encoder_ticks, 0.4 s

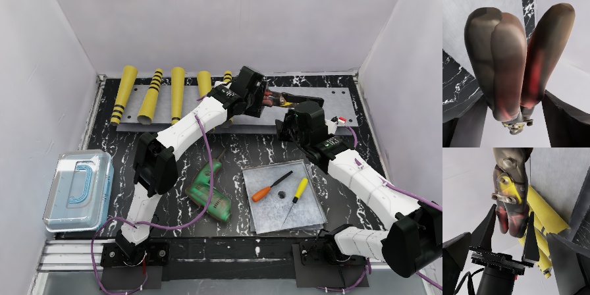R joints 26 71 53 -12 23 110, 378 -155 244, 89 0 -45, -45 10 -89, 86. L joints -43 125 120 -38 -16 -108, 454 -95 213, 71 -28 -65, 64 -15 76, 60. Camera -174 33 940, 51 1 -86, 0 -100 -1
2348,2858,2653,1909,2308,3294,86,1559,3475,3412,1617,1871,817,60

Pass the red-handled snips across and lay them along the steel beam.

2335,2886,2657,1938,2298,3286,85,1559,3476,3412,1616,1871,817,19
